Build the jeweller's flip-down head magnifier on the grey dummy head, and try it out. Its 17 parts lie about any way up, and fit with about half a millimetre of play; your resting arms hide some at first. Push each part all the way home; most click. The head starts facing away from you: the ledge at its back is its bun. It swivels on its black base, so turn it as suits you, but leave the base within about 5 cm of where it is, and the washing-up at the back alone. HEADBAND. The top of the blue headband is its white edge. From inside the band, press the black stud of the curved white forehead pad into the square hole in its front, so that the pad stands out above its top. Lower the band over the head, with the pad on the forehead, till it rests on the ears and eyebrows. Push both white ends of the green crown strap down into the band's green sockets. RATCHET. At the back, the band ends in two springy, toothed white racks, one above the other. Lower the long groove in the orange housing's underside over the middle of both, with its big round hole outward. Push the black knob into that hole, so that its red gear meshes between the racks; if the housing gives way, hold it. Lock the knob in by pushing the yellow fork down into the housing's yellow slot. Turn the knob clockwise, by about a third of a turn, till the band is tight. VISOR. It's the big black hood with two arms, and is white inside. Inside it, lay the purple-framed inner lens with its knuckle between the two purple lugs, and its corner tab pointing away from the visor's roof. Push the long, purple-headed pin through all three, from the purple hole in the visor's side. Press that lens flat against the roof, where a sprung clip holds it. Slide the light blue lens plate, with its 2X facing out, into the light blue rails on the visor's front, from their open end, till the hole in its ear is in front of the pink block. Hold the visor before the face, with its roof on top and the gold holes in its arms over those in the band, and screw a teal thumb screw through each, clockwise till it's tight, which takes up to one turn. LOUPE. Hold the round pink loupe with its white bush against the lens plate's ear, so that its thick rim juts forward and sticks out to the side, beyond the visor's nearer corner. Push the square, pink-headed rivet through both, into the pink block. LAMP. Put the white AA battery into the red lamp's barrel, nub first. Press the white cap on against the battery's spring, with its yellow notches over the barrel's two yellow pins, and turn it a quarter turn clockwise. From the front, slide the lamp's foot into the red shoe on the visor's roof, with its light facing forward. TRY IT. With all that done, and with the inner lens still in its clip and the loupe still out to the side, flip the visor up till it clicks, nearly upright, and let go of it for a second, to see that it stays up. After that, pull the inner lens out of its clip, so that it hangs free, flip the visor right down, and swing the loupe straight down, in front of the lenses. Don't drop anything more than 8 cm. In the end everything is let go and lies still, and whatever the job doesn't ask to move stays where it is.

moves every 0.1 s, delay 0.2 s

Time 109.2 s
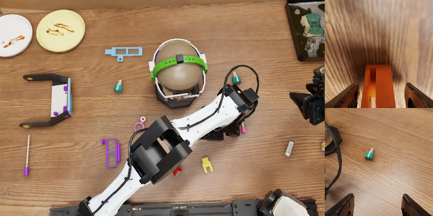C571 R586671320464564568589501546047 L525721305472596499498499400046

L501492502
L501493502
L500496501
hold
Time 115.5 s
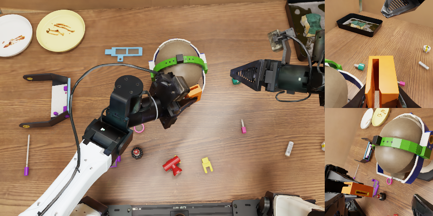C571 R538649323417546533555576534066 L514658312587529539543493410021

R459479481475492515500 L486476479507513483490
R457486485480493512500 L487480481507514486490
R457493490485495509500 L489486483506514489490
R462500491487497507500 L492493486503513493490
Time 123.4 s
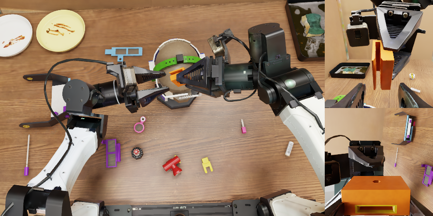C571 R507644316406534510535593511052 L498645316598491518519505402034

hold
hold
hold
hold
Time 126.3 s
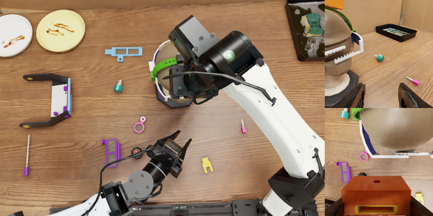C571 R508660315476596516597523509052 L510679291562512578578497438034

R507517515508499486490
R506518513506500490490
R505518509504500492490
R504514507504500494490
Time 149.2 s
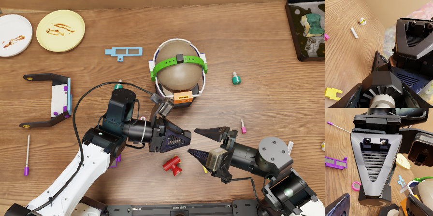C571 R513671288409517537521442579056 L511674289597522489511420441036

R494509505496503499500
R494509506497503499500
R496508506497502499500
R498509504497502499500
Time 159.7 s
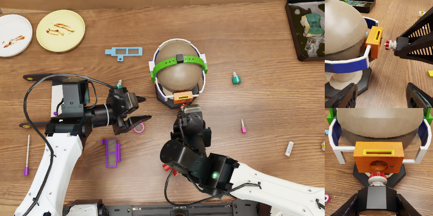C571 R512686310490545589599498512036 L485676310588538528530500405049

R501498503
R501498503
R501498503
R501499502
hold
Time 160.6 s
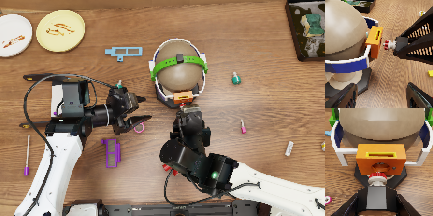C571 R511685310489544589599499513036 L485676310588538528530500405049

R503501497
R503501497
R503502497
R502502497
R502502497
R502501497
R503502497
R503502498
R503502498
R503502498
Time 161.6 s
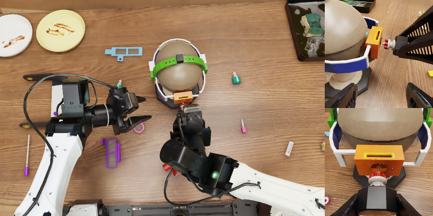C571 R512685310490544589599498512036 L485676310588538528530500405049

R503503498
R501503499
R500502499
hold
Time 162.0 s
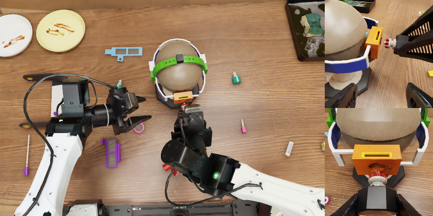C571 R512685310490544589599499512036 L485676310588538527530500405049

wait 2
R499501501
R497500503
R498500503
R498501503
R497501503
R497501502
R498501502
R498501503
R498501502
R497501501
R498500501
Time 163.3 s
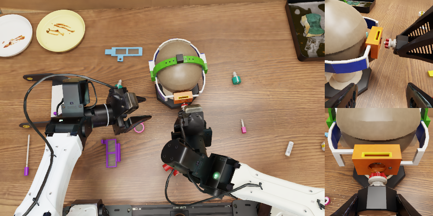C571 R512685310490544589599499512036 L485676310588538527530500405049

R498499501
R498498501
R498498501
R498498501
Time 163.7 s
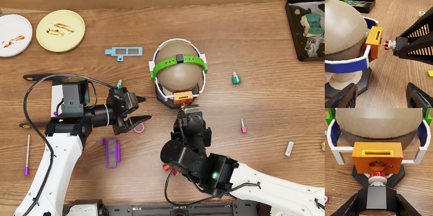C571 R512686310490544589599498512036 L485676310588538527530500405049

R498498501
R498498501
R499498501
R499497501
R499497501
R499498500
hold
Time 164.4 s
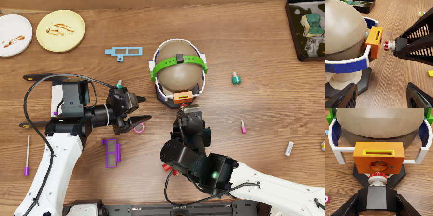C571 R512686310490545589599498512036 L485676310588538527530500405049

hold
hold
R501499501
R501499502
R501499502
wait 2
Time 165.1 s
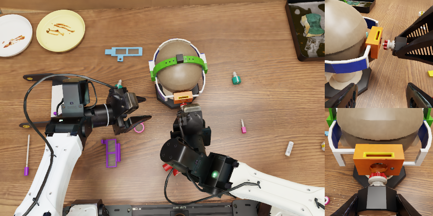C571 R512685310490544589599499512036 L485676310588538527530500405049

hold
R500499501
R500498502
R500498502
hold
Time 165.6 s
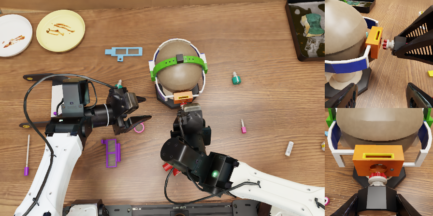C571 R512685311490544589599498512036 L485676310588538527530500405049

hold
hold
hold
R500500502501501500490
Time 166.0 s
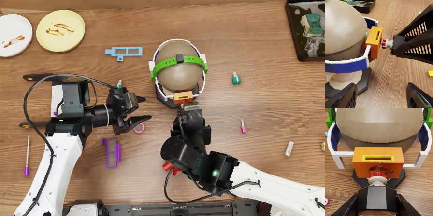C571 R512685311490545589599498512036 L485676310588538527530500405049

R500500505
R500500506
R500502506
R500503504
R500503502
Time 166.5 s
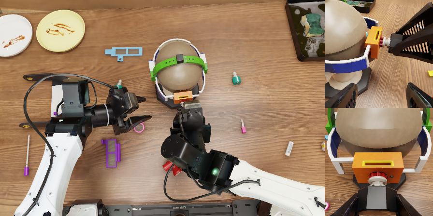C571 R511684313490543590599500511036 L485676310588538527530500405049

R500502501
R500502500
R500502500
R500502500
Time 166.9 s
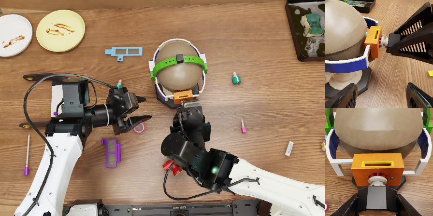C571 R511684313490543590599499512036 L485676310588538527530500405049

R500502500
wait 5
R500501500
R499501501499499500490
R499500506
R498499509
R498500508
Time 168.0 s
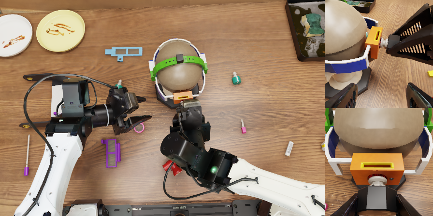C571 R511685314490544589599498512036 L485676310588538527530500405049

R498500506
R498500507
R498499508
R497500506
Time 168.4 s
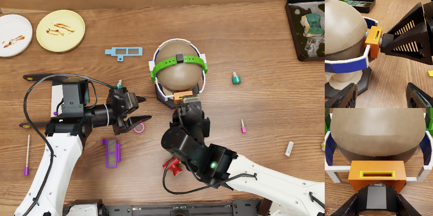C571 R511685316490544589599499512036 L485676310588538527530500405049

R499498505501499500490
R500496505502500501490
R501497503
R501498502
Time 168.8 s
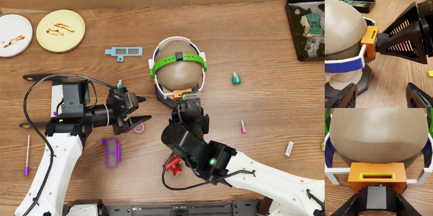C571 R511685318490544589599499512036 L485676310588538527530500405049

R501498502
R501498502
R501498502
R501498502
R501498502
R501498502
R501498502
R501500500500501500490
R501503498499500499490
R501502498499500500532
R500502499500500500532
R500502499500500500525
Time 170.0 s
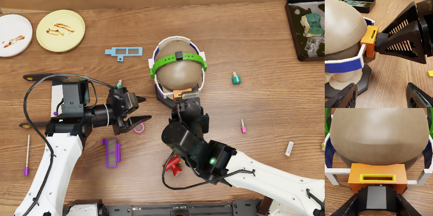C571 R511684319490544589599498512038 L485676310588538527530500405049

R501503498
R502504498
R502504498
R502504498
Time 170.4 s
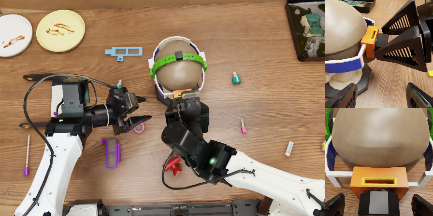C571 R510684319489543590599499512066 L485676310588538527530500405049

R502504498
R502504498
R502504498
R501503498
R501503498
R502503499
R502502499
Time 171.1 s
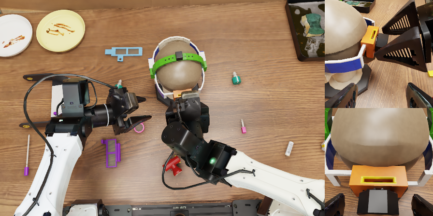C571 R510684319489544589599499512066 L485676310588538527530500405049

R502502499
R501502499
R501502499
hold
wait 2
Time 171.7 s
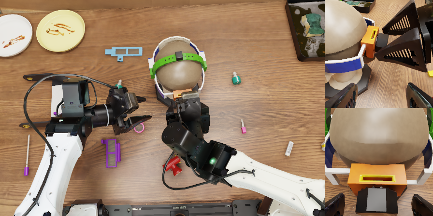C571 R511685319490544589599498512066 L485676310588538527530500405049

hold
R502496486498500500500
R504493471497499499500
R501484467499499503500
R500491472495497506500
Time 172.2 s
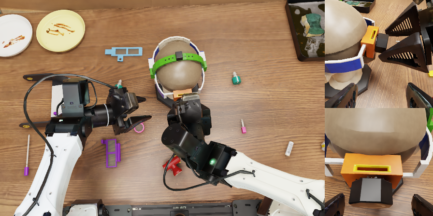C571 R513687316492548588599493513066 L485676310588538527530500405049

R503508477488495503500
R504521476483493502494
R503528472479492502494
R500521478484493503500
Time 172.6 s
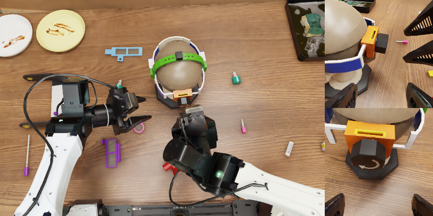C571 R516688306492555583598490517065 L485676310588538527530500405049

R500520476483494504495
R504522472480494502495
R503517476483495502500
R503517474482496503500
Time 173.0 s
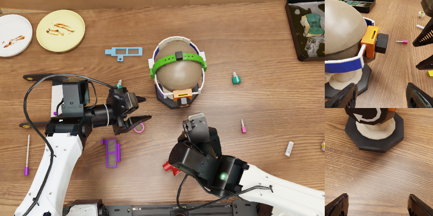C571 R519697299490570571596490524058 L485676310588538527530500405049

R507519471481497503500
R506516475483498503500
R506514474483499503494
R506512473483499503494
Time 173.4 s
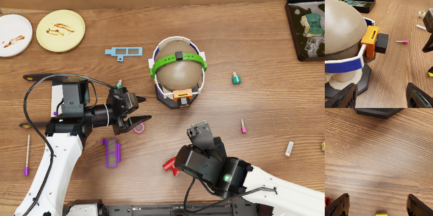C571 R523703292491581558595490529057 L485676310588538527530500405049

R507512473483499503500
R502507481488500504500
R501505483489500503500
R502504483490500503500
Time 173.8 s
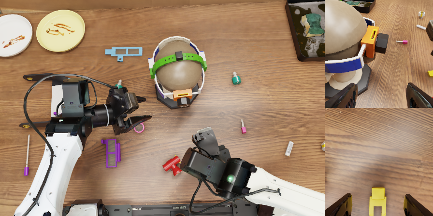C571 R528708283493590543595493531051 L485676310588538527530500405049

R502503484490500503500
R501502486491501503500
R500502487492501503500
R500502488493501503500
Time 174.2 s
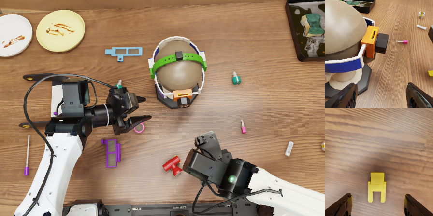C571 R530710279494594535595494531051 L485676310588538527530500405049

R500502489493500503500
R501501489493500503500
R500501490494500503500
R499500492496500503500
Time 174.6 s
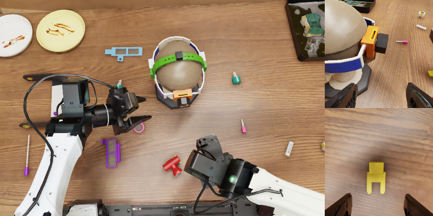C571 R531711276495596529595495531051 L485676310588538527530500405049

R498499495497500503500
R497498496497500503500
R497498496497500503500
R497498497498500503500
